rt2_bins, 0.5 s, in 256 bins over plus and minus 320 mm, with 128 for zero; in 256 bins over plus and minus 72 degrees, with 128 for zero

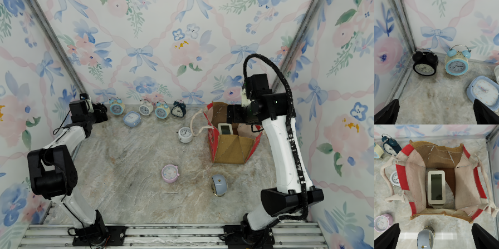R 350 -260 344, 54 2 -84, -2 -100 -4, 91. L 529 426 178, 84 19 -51, 22 -97 1, 91. Camera -115 -43 877, 63 -1 -78, -1 -100 1

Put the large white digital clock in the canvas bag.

0 128 128 128 128 128 128 0 128 128 128 128 128 128 0
